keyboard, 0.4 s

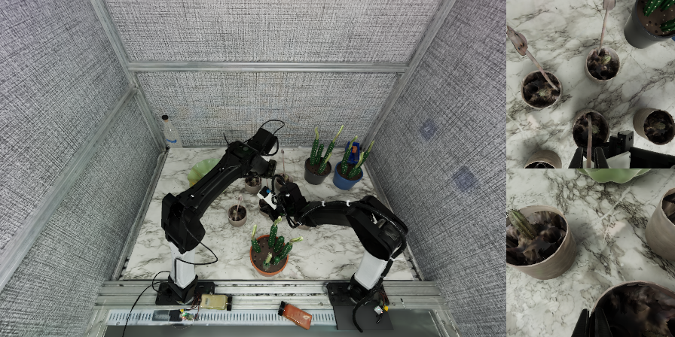R 48 813 447, -71 62 34, 48 7 88, 6. L 55 635 512, 31 85 43, 91 -14 -38, 10. Camera 876, 0 77 64, 100 -1 0

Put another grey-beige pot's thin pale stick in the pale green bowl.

R> x6 L> a1 r36 w3 i2 l1 x6
